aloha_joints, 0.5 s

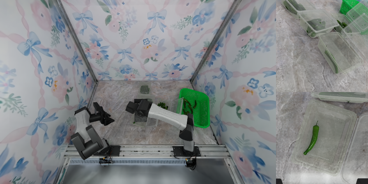R joints 67 113 114 -81 18 65, 167 50 164, 35 4 -94, 2 -100 -3, 32. L joints 35 76 49 -75 65 78, 204 281 128, 45 -79 -41, -70 -60 39, 74. Camera -126 59 886, 62 1 -78, 1 -100 -1
[0.613, 1.319, 0.858, -1.315, 1.136, 1.356, 1.00, 1.169, 1.974, 1.994, -1.412, 0.315, 1.129, 0.44]

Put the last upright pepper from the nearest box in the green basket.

[0.613, 1.319, 0.858, -1.315, 1.136, 1.356, 1.00, 1.208, 2.045, 2.046, -1.463, 0.354, 1.216, 0.46]
